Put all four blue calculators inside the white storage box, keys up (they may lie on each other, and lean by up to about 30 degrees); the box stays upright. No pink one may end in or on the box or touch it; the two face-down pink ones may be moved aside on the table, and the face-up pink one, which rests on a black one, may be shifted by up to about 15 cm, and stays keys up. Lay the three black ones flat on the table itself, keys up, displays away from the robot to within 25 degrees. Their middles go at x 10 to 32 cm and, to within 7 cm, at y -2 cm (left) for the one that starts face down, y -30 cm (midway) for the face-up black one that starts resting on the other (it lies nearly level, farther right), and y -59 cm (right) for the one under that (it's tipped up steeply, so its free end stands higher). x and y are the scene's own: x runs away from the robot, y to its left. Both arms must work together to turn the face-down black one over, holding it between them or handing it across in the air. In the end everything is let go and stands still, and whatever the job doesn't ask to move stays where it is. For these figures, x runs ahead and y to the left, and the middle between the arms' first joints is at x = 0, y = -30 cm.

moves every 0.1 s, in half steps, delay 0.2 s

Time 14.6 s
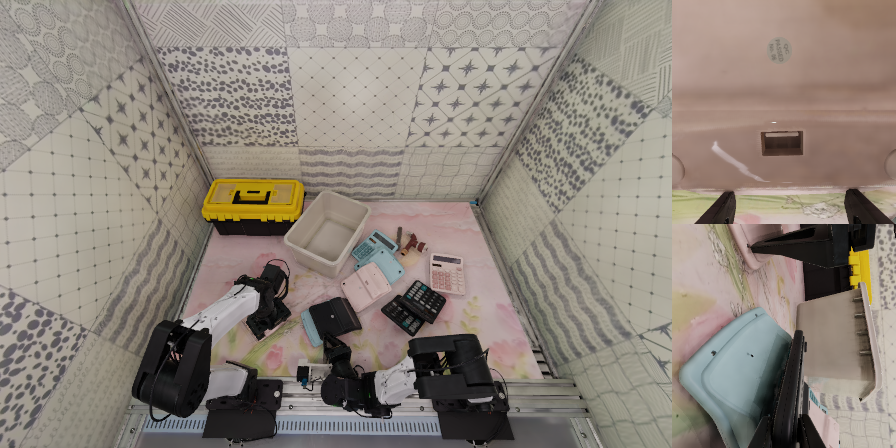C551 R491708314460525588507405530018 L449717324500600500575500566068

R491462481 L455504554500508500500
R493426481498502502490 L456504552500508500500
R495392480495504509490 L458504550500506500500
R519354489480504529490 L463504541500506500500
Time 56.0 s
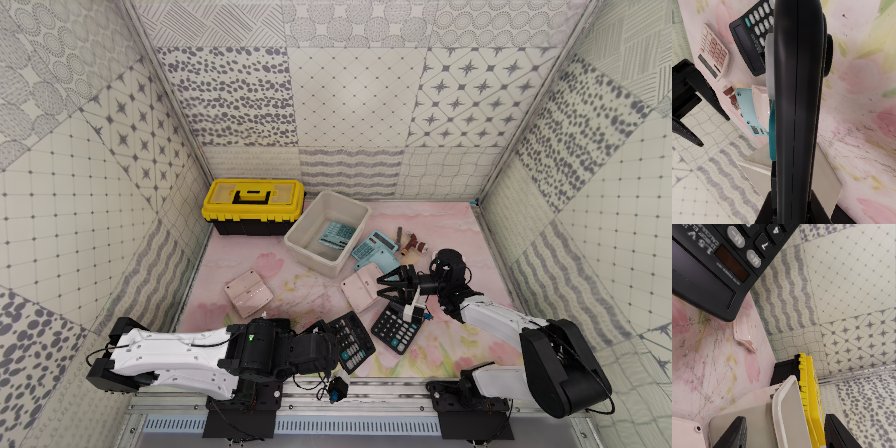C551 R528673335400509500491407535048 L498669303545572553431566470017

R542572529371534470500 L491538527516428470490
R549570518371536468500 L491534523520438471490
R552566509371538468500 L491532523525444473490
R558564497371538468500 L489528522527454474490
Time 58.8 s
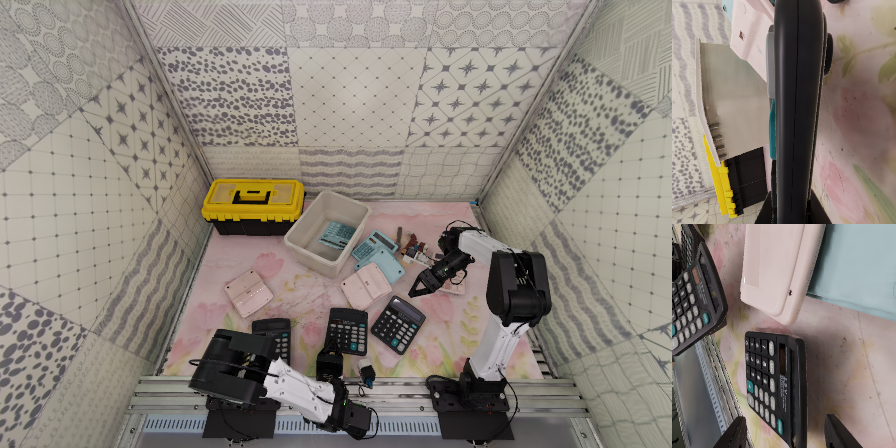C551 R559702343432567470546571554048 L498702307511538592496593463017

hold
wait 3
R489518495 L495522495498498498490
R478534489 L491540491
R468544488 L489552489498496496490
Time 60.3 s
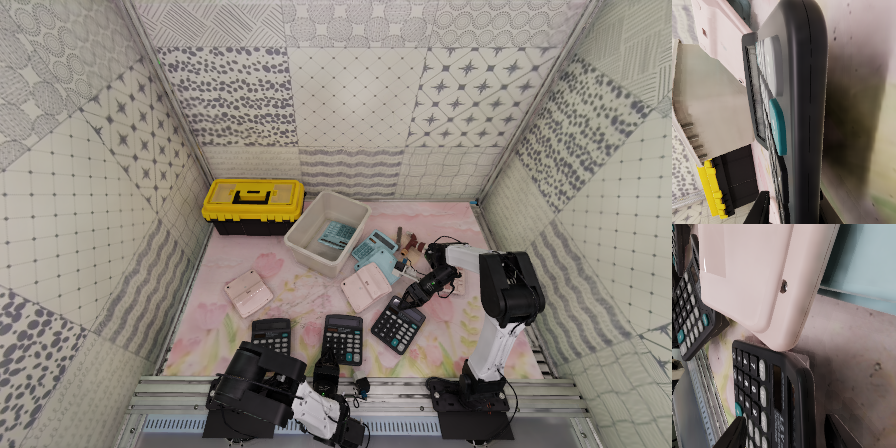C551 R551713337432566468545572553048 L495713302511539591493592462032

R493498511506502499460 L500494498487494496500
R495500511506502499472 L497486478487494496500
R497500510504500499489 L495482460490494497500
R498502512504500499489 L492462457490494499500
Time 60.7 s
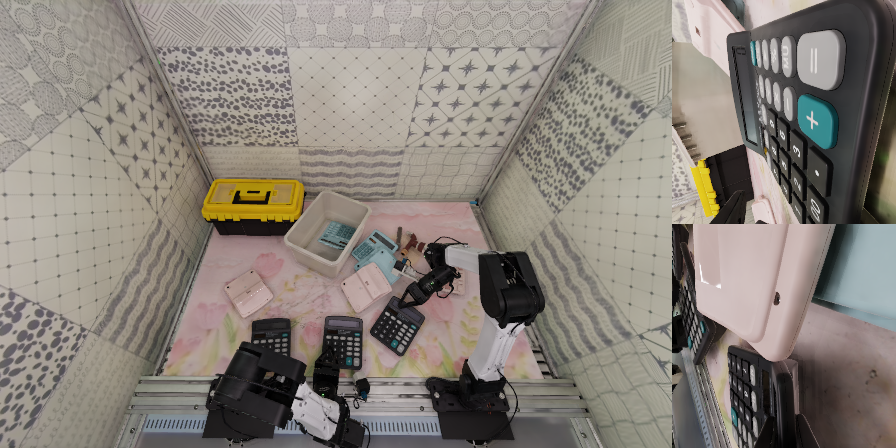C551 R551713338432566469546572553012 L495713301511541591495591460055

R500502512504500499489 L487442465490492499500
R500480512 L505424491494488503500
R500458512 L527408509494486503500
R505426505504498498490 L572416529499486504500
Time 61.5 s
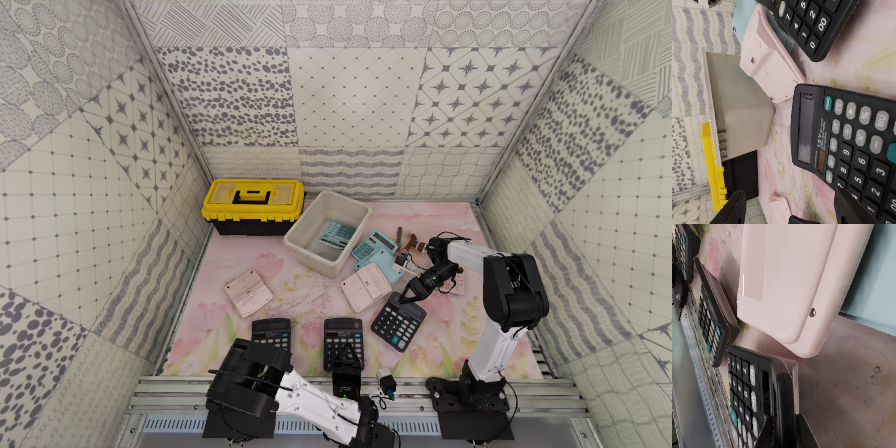C551 R551705339432567470546570555012 L511694299509541591503591458055

R577422460540454452490 L572474543506500513500
R575478458530440454490 L544484527503502510500
R572524460519432459490 L524494513499502506500
R561550460504436467490 L511502505
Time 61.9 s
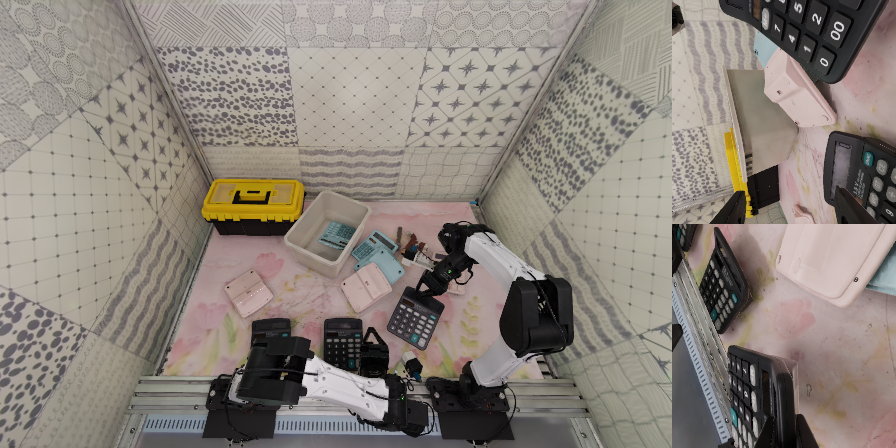C551 R559690335446581475545552572012 L524689307505537593497593463055

R555556459495444474490 L508506503
R540540469494462483490 L508506503
R528520480496476488490 L508506503
R517504492501486492490 L506504503496496497500
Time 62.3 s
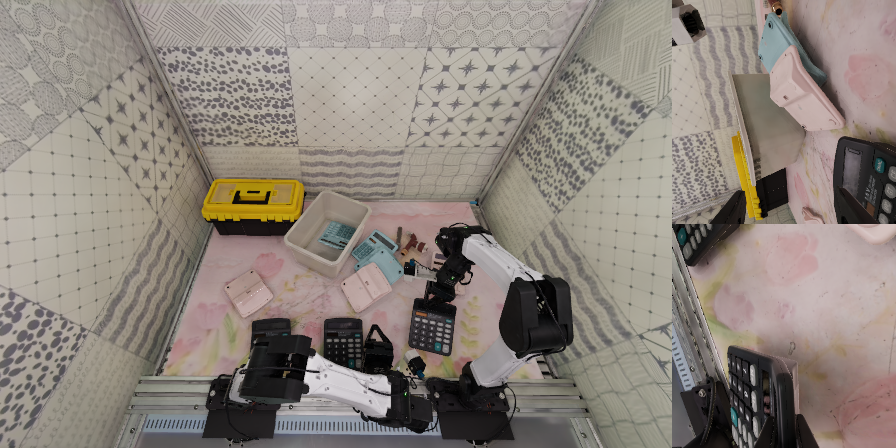C551 R567696330466587466530545584012 L525688308505536593493593465055

R511500494499492494490 L506504501
R509498495499494494490 L504506499
R507498493499494494490 L498506498
R507498493499496494490 L496506499
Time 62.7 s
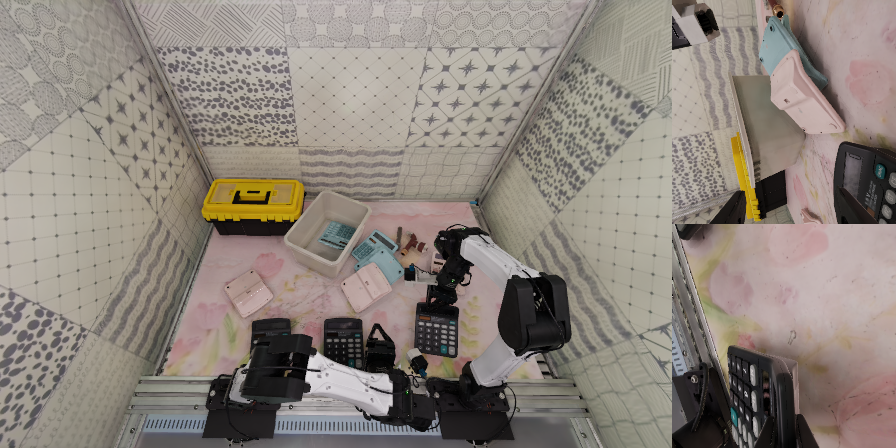C551 R568698329470588464526544586012 L527688309505536593495593464055

R505496493 L496504499
R503496496 L496502501
R501496496
R500496498
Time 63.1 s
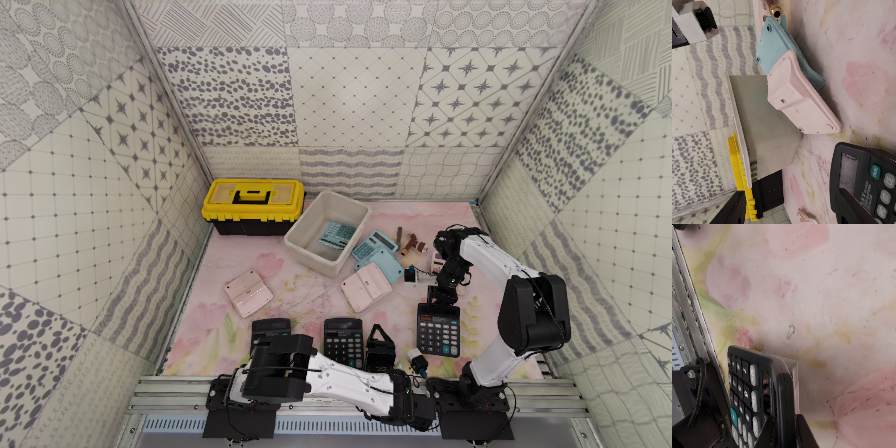C551 R569698329473589463525544586012 L527689308505537593496593463055

R498496498
hold
hold
hold
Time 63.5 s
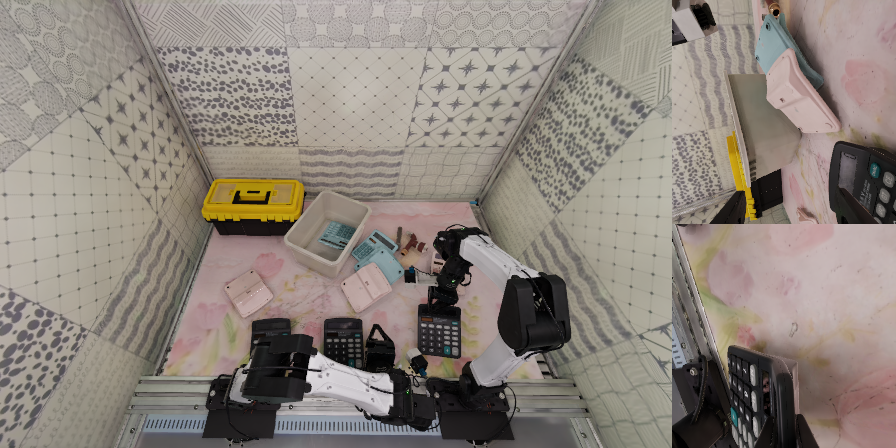C551 R569698328473589462525544586012 L526689308504538593496593463055

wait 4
R498510496502500498490
R494522489503498496490
R494532485505496493490
R494538487507496493490
R505546509505500495514
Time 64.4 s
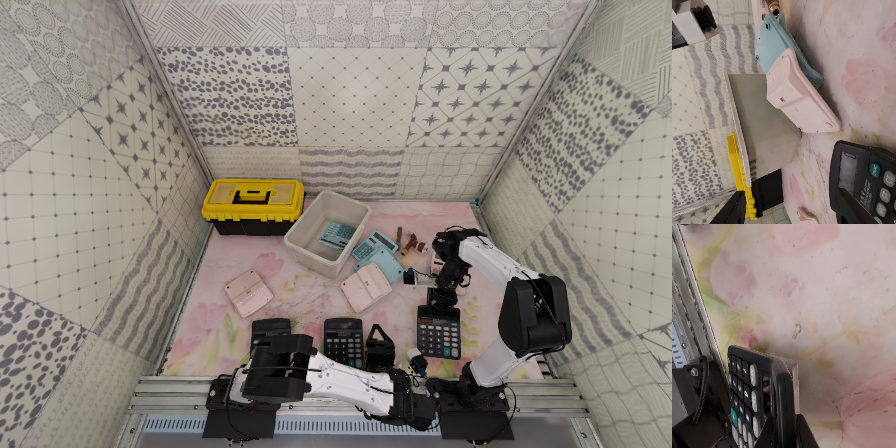C551 R569699326474589462524544586012 L526689308504538593496593463055

R516556528504502499505
R523562537500502500505
R527570539498500502500
R525568537498498502500
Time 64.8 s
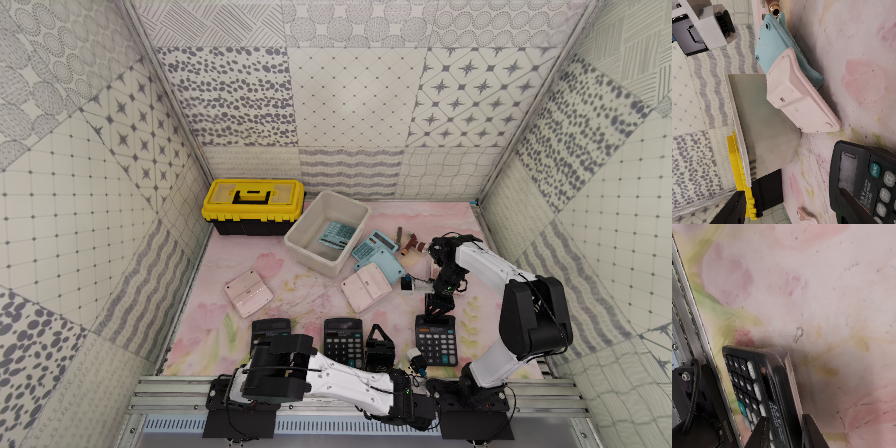C551 R568703325476589462524543587019 L526689308504538593496593463055

R523562537
R517546526504496501513
R511530519506496501513
R516504526506496501507
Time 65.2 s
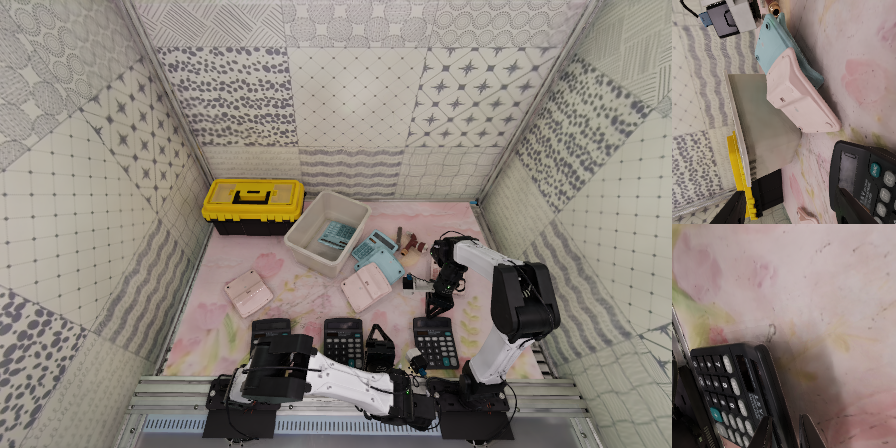C551 R571711329474587459525547584021 L526689308504538593496593463055

R525488535
R524462533
R519446520
R517440506500506500500 L511504519500496502492
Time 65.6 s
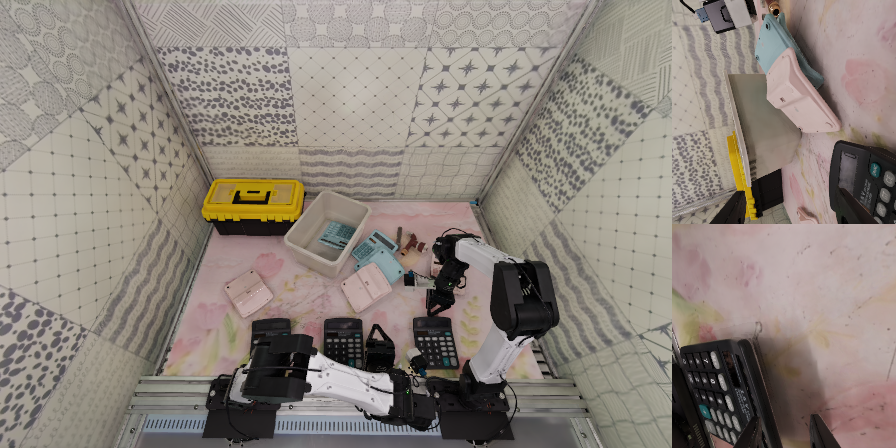C551 R573709333474589462524544586030 L526689308504538593496593463055

R519436506504516499500 L521506540500492502492
R524444515514542502500 L539510570500488502495
R528456527521566503500 L552510588500486500500
R524470533522588511500 L566506606506486497500
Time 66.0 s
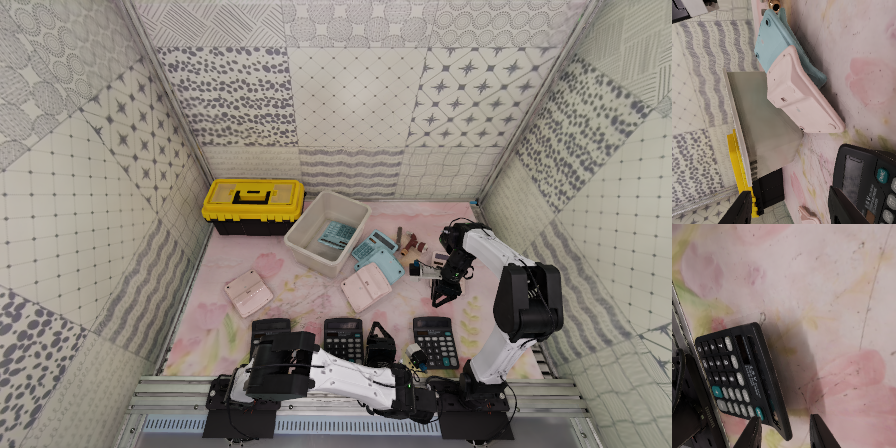C551 R575699335472590465528542586030 L527689312500538593495593462048

R521484540523602519500 L576502619511488494500
R518490548522610527500 L578520601520494501500
R516486558524614533500 L575538579529498508500
R518480564528612543500 L562554546528502513500
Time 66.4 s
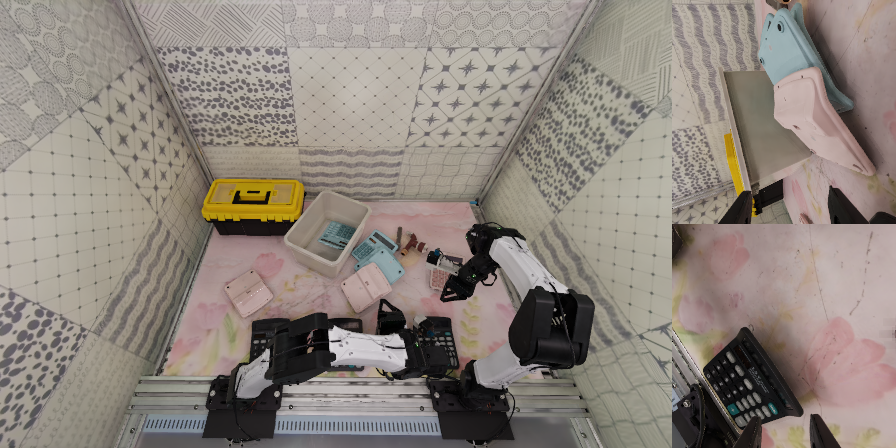C551 R580693336460591489561536571030 L535692331490537593499593463048

R521474568529612549500 L549556524522504513500
R527466567530608557500 L532526512517502504500
R531458567532604562500 L525496507514502496500
R538448562535596570500 L521480503511502491500
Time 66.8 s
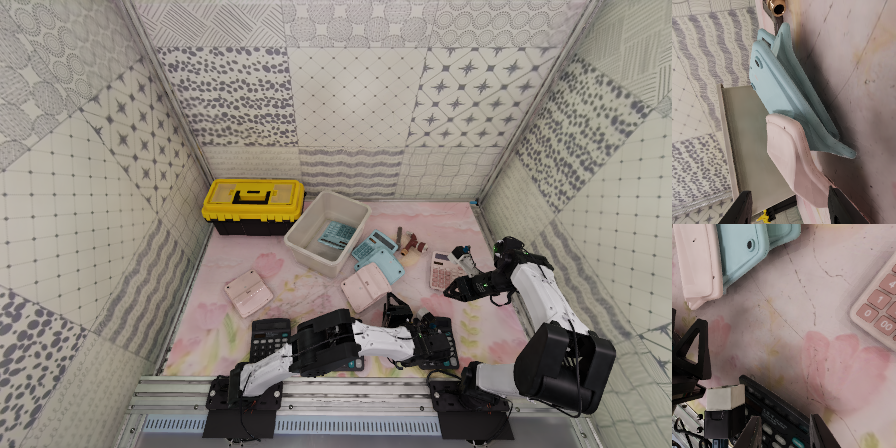C551 R583690339448582523584544531030 L541703339486527595489595471048

R543438555540590575500 L518480502509500491500
R544432543542576575500 L514484500507500491500
R545426533546564573500 L512484500505500493500
R539424523544546561500 L508492499505500495500
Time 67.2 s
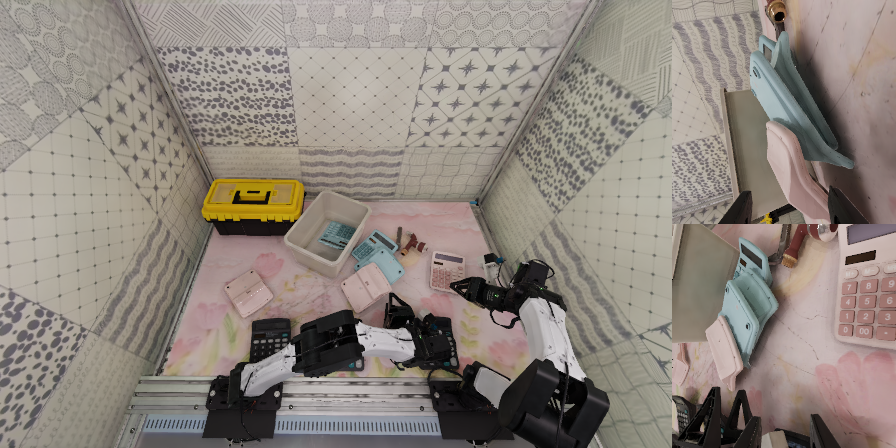C551 R588686342448561560572569493030 L543704339487525596489596474048

R536426513543534551500 L506494499
R524440515534516532500 L506496499
R516456514526506515500
R512466517521500503500
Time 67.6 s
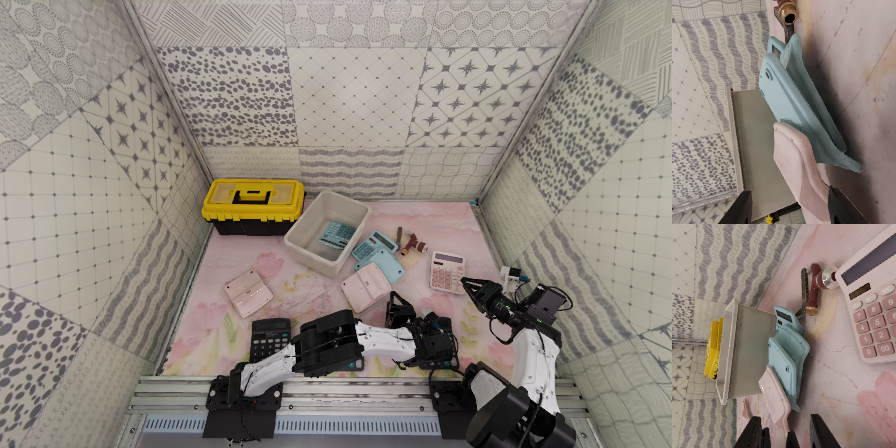C551 R593680342454535582543589487030 L543702340487522597491597476048

R512478515516500496500 L500504500
R512486513515500494500 L498506500
R511490511513500492500 L498506500
R511490511513500490500 L498506498
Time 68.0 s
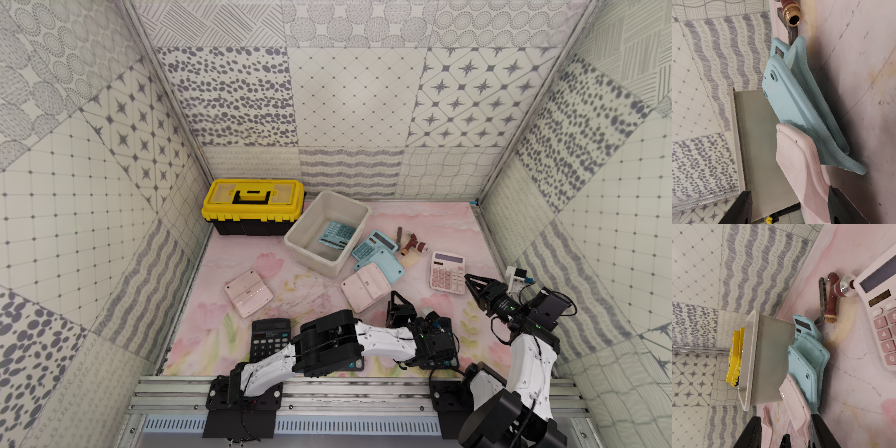C551 R593676343453527584537593490030 L544701340487522597492597477048

R511488509511500491500 L498506498
R509490509511500491500 L498506498
R507492505507500493500 L498504500
R504496503505500495500
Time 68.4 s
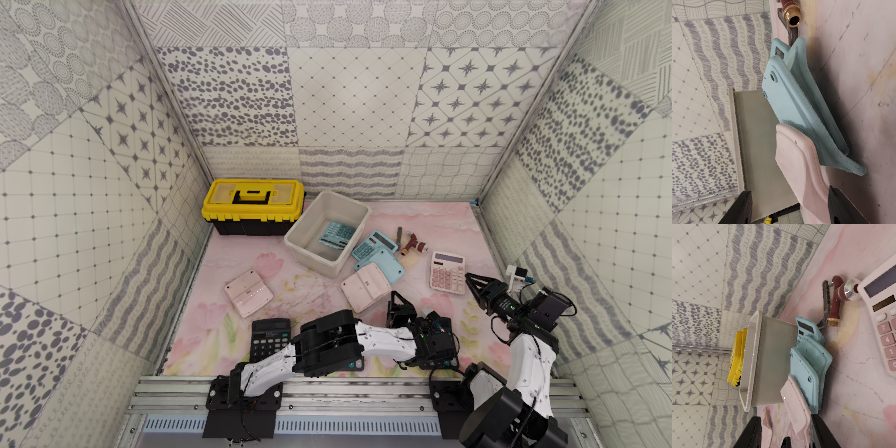C551 R594675344453525585538592493030 L544702340487522597492597477048

hold
hold
hold
hold
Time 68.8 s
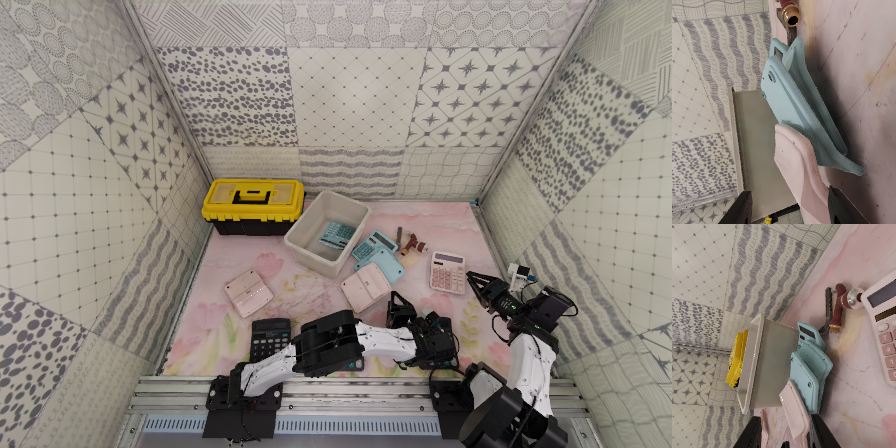C551 R595674344454523586540592497030 L544702340487522597492597477048

hold
L495508511494500499500
L493516521488500498500
L493520523485500496500
L496514529483500494500
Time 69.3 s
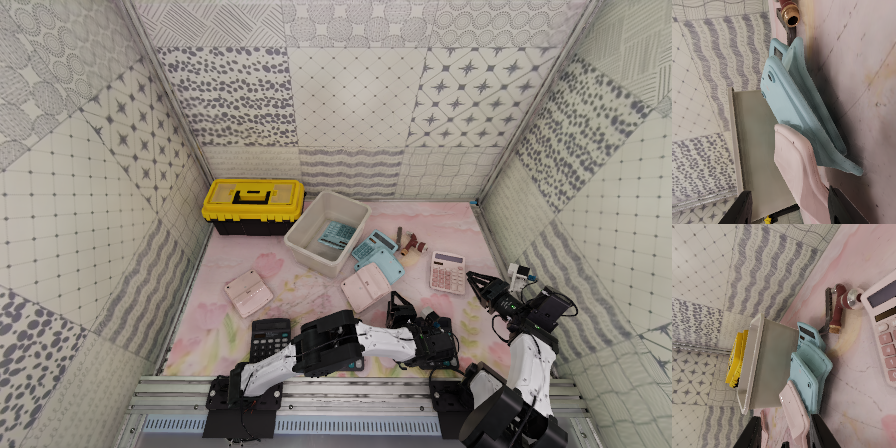C551 R595674344454523586540592497030 L544703340487522597492597476048

L502502530487500492500
L504494530491502491500
L506488533495504491500
L505484538495504493500
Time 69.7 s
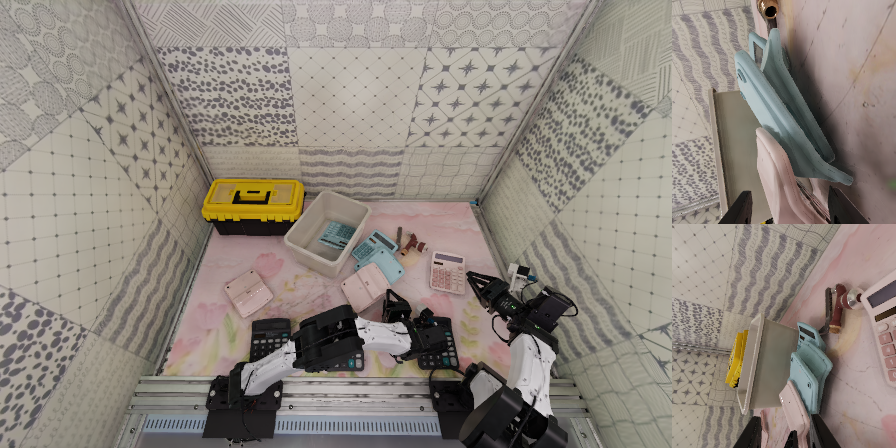C551 R595674344454523586540592497030 L541707344485527595490595471048

L509476539497504490500
L511470537497504490500
L513470523497504490500
L514468512499506490500
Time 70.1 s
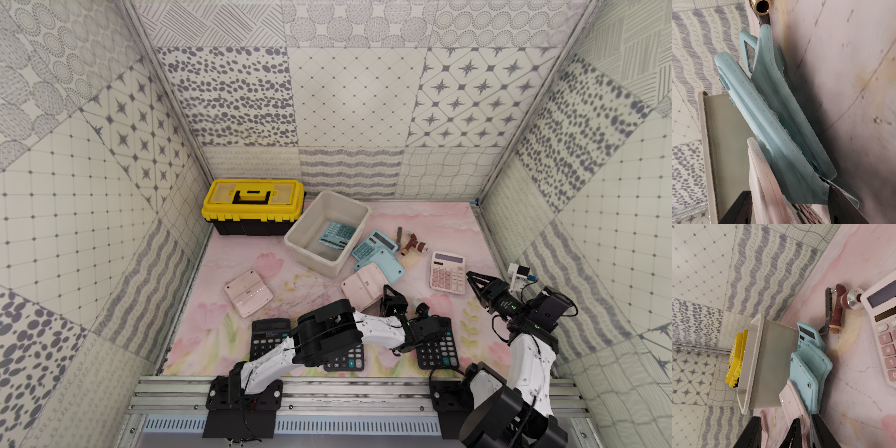C551 R595674344454523586540592497030 L540710350484528595490595470048

L515466506499504490500
L513466504498504488500
L513464504498504488500
L513464504498504488500
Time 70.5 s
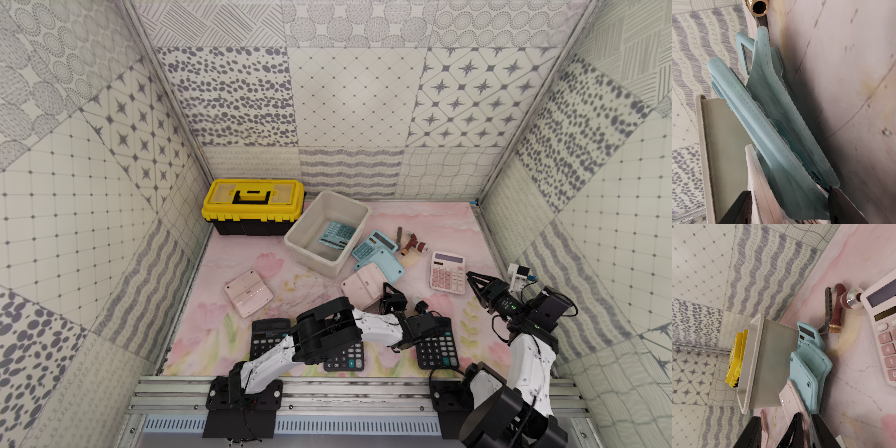C551 R595675344454524585540592496030 L540710351485529595489595469048

L509468505499502490500
L504480503499500492500
L500496502
L500504502
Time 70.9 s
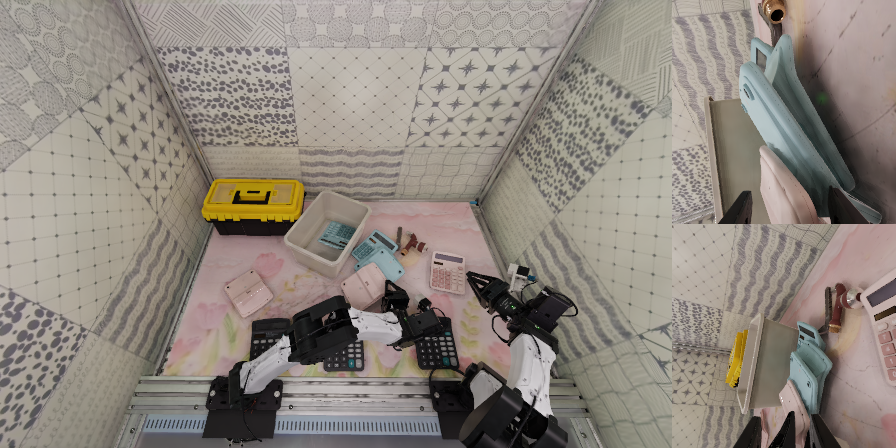C551 R595675344454524585540592496030 L542706352487530595493595469048

L500504500
hold
hold
L500502500500500500465
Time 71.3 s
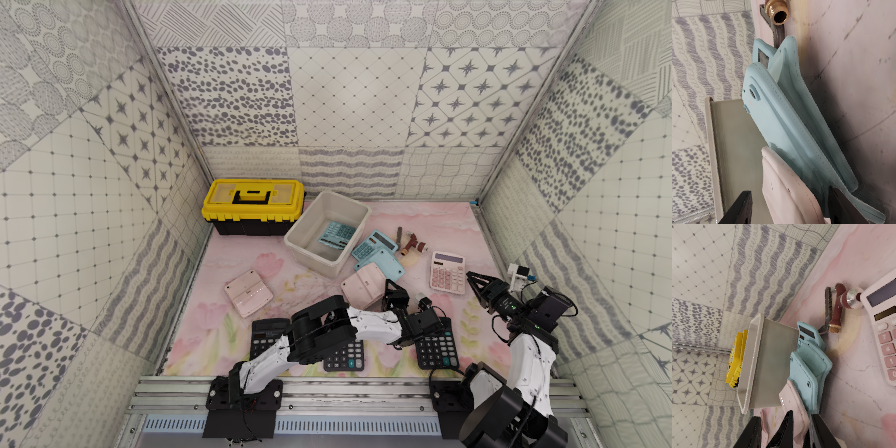C551 R595675344454524585540592496030 L542706352488530594493595469048

L500502500500500500465
L500502500500500500481
hold
hold
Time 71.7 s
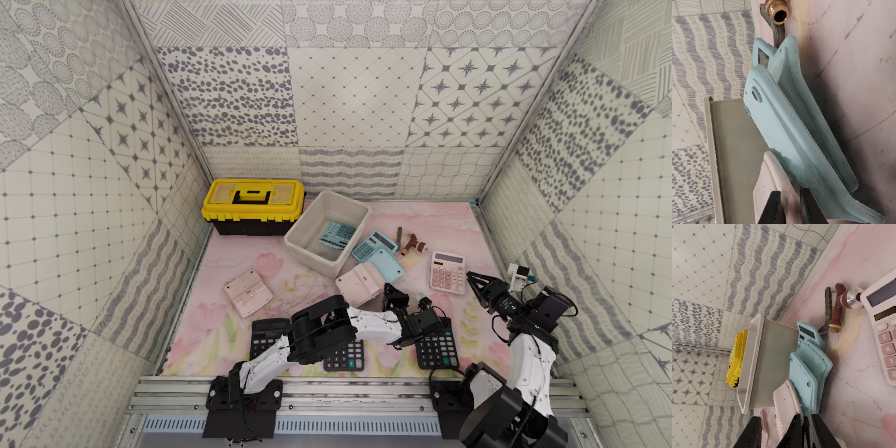C551 R595675344454524585540592496030 L542706352488531594494595469014

hold
hold
hold
L501492496500500502486
L505480489500500502486
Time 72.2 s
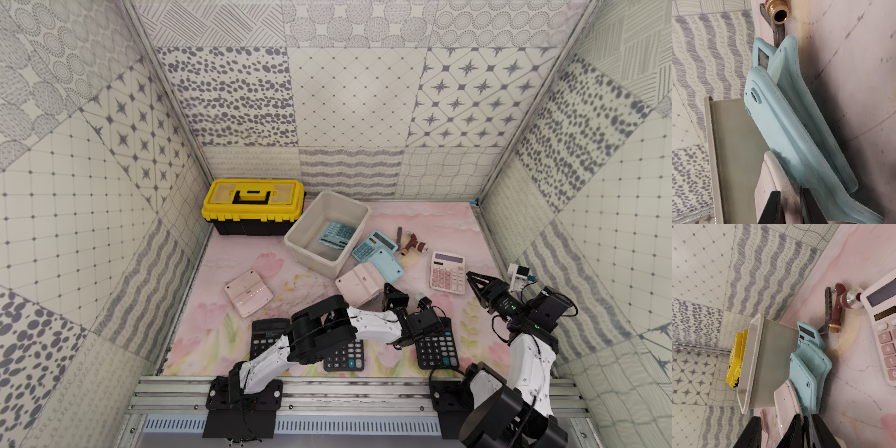C551 R595675344454524585540592496030 L542706352488531594494595469014

L503478492500500502487
L501478496502500502487
L499456496502500502487
L500432498
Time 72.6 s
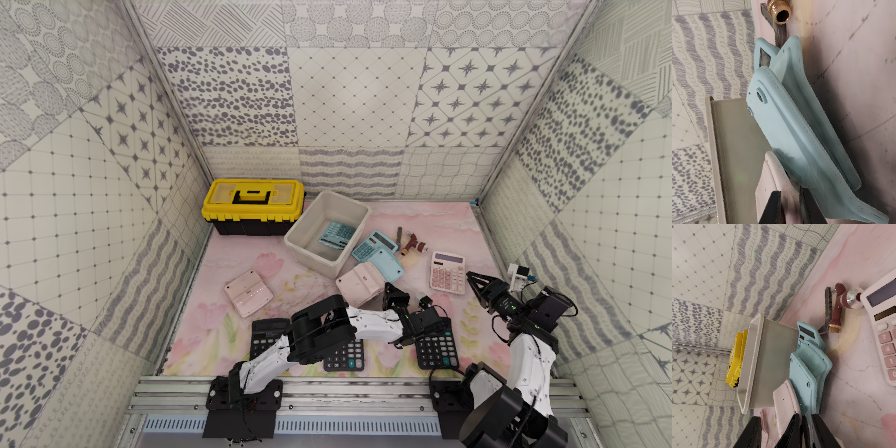C551 R595675344454524585540592496030 L542705352487531594494594468013

L504396487504502499490
L507368479508504497490
L510350456510510499490
L512350434510516503490
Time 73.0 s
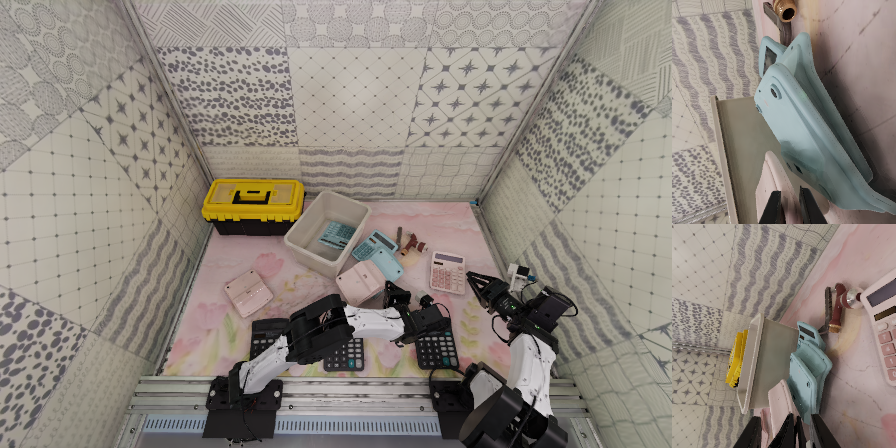C551 R595675344454524585540592496030 L542700352487532594492594467013

L499350415512520517490
L484350409516522526490
L436350440514514543490
L393350471513504553490
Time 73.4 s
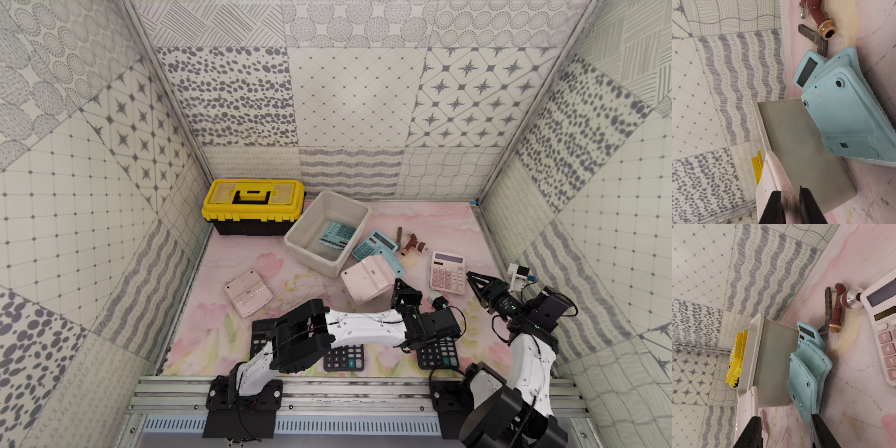C551 R595675344454524585540592496030 L546680341497531595491594469013

L353382519507490556490
L328416555501476552490
L314454577494466543490
L311482579488460534490
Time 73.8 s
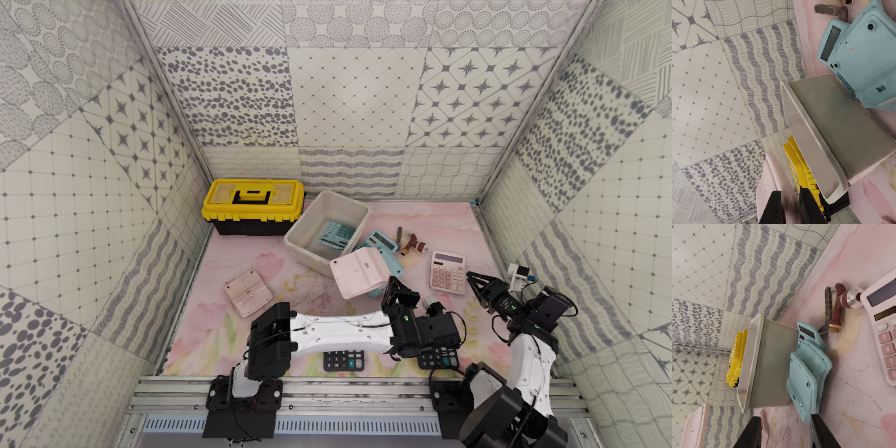C551 R595675344454524585540592496030 L534661336496530595475592470013

L315498568484456520490
L322502557483452508490
L323502547486448498490
L320506540487444492490
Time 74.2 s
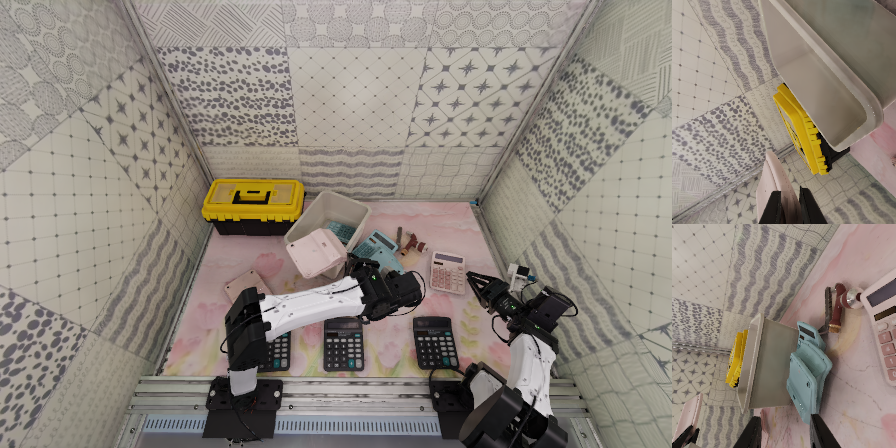C551 R595675344454524585540592496030 L506658351470535589473586457013

L316512526490440487490
L317516518492436483490
L319524505495432480490
L322530499497428478490
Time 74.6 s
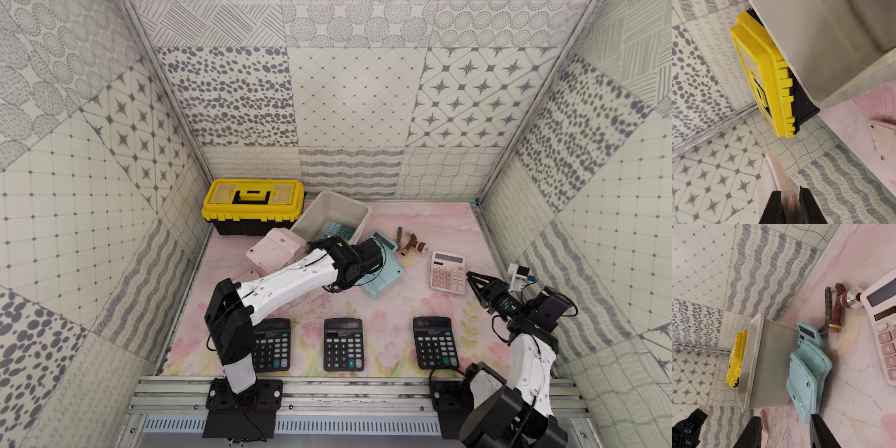C551 R595675344454524585540592496030 L477659360446543573495584447013

L325538486499424478490
L328540478499422478490
L332550467500422482490
L338558461498422484490
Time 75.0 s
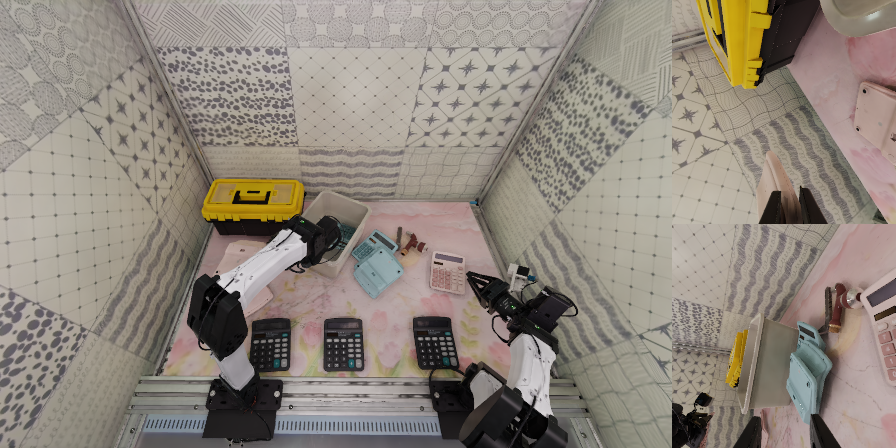C551 R595675344454524585540592496030 L448664363428552546529582452013

L350578451490424487490
L362592449485428490490
L378616447475434493490
L388628444471438494490
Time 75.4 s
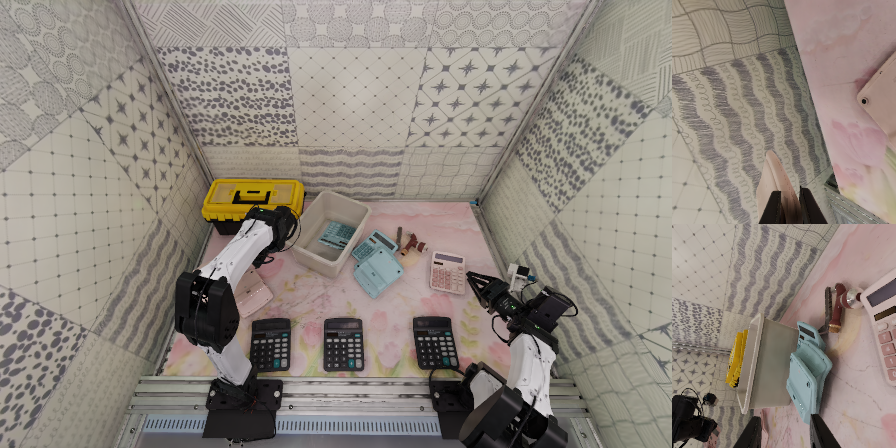C551 R595675344454524585540592496030 L420673359421560511556578472013

L408626443471448494490
L426618445473458495490
L449600452477470497490
L465588460480480499490
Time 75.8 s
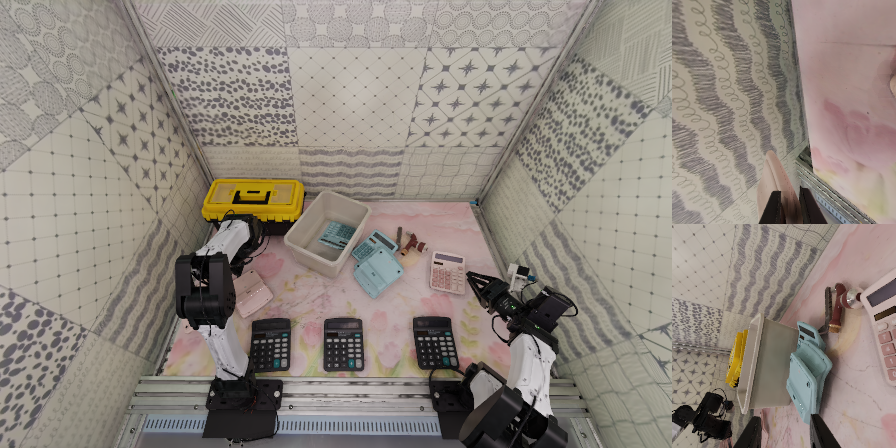C551 R595675344454524585540592496030 L400692351426563476567573485013

L482556472484490500490
L493530479486496500490
L500512484488500500490
L502506482488500500490
